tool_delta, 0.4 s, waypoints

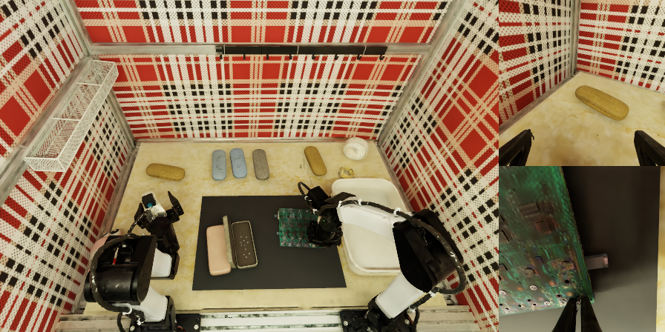R 252 869 372, 1 100 -1, 97 -1 -24, 4. L -300 758 470, -42 7 90, 90 -8 43, 92. Camera 895, 1 77 64, 100 -1 0

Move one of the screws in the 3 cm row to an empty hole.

R502498499500500500496 L500500500
